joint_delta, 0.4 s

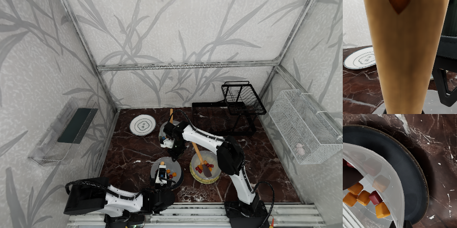R joints 47 124 107 -73 -20 -3, 242 43 91, -25 24 -94, 72 -60 -35, 6. L joints -86 75 14 33 -83 -20, 180 108 144, 100 -5 -6, -5 -99 -13, 17. Camera -132 36 904, 67 1 -75, -3 -100 -4

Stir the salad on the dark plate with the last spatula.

R500500500500499498495 L339425460488500524483
